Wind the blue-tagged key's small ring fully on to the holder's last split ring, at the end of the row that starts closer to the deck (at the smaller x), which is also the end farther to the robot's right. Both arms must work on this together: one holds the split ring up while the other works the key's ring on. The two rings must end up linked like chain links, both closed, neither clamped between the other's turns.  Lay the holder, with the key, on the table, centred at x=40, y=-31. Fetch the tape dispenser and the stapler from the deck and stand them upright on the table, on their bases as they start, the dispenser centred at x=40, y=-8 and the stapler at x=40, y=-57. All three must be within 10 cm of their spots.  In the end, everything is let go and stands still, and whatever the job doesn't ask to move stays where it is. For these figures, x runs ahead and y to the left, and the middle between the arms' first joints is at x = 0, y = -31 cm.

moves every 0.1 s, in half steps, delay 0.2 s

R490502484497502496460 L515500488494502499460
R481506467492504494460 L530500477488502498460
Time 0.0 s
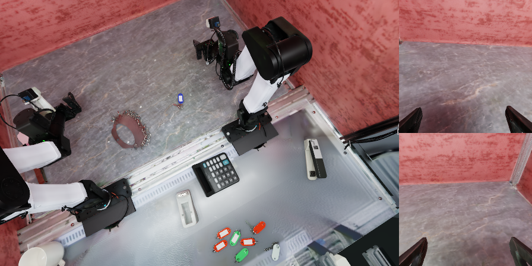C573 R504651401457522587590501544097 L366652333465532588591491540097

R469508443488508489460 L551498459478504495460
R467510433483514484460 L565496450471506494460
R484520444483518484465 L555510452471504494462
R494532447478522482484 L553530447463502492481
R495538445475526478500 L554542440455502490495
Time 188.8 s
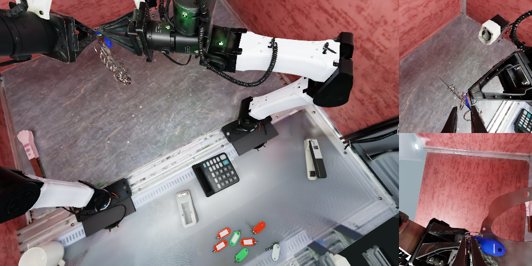C573 R449574329401490506490599511002 L445572326528568568593500463014

R501490494 L496506498
R501490494 L497508496
R501492494 L497508496
R501490494 L497506496
R500490496 L496506498497502501495
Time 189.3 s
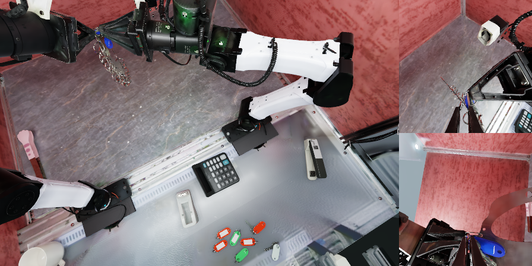C573 R449574329401490506490599511002 L445572326528567569593500462008

R502492496 L498506499497502501495
R502492496 L496506498
L499506497
L499506497
L499504497
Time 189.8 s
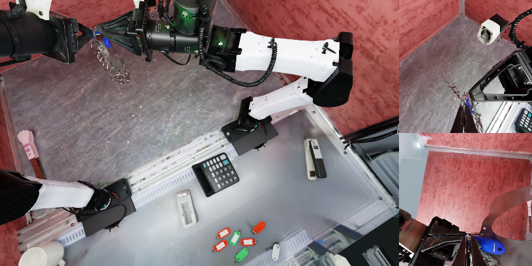C573 R449573328401488505489599511002 L445572326529567568592500461000

R502496501
R502496501
R502496501
R502496501
R502496501
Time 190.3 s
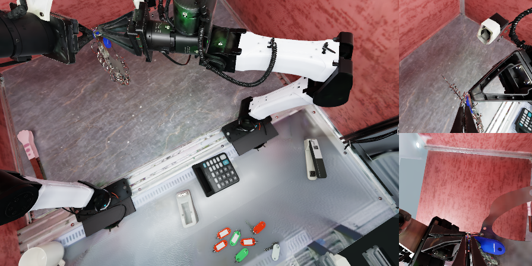C573 R449573328401488505489599511002 L445573326529568568592500461000

R502496501
hold
R502496501
R502496501 L499502497500500500508
L499502497500500500508
R502496501501494503500 L498502499500498500508
R501498503500486500500 L497500501
R499500502500480500500
R496506498499476497500
R492516498499476493500 L500496504
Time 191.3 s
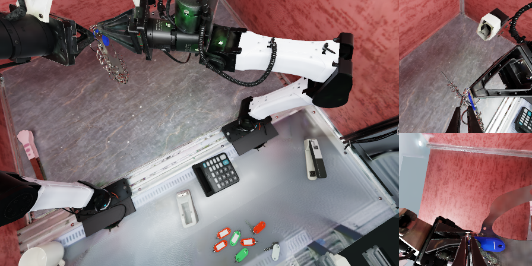C573 R450570328401485500485598512002 L444573325528569567592500461007

R489518499497476492500 L500494504
R489518499496482491500 L501494503
R489516499496488491500 L501492503
R491516500496494491500 L501492503
R492516503496496491500 L501492503
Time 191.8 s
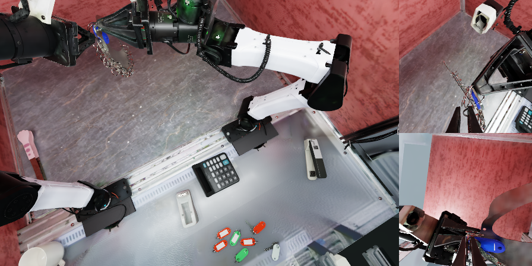C573 R450570329402483489482598511002 L444574325528569567592500462007

R492516503496498491500 L501492503
R491516504497498489500 L501492503
R490516506497500489500 L501492503
R493516505496500491500 L502492501
R495518504496502491500 L502494501
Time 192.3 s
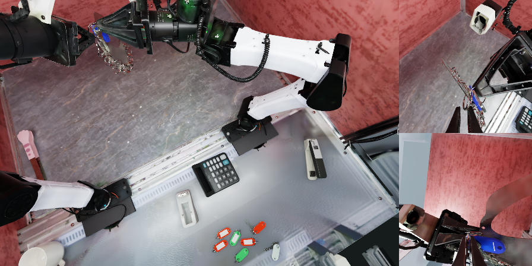C573 R449570328402484487482598510002 L444574325527569567593500462007

R495518504497502494500 L502494501
R497514505497502494500 L503494499
R497512505 L503496499
R498510504 L503496499
R498508504
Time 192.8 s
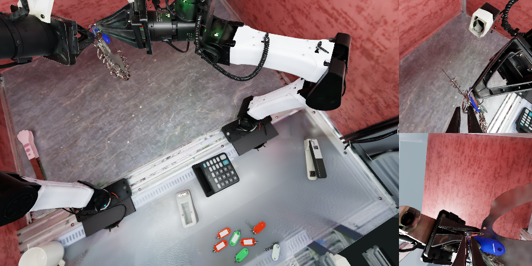C573 R449571328402486487485598509002 L444573325527568568593500462007

R498506504
R498506504
R498504504
R499504502
R499504502
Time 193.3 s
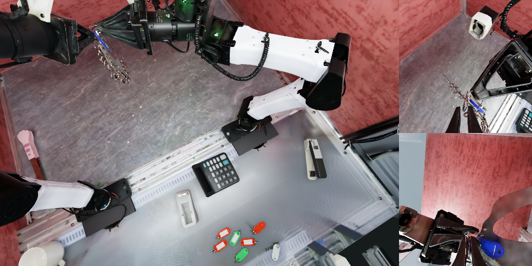C573 R449572328402486487485599508002 L444573326527568568593500462007

R499504502
R499504502
R499504502
hold
hold
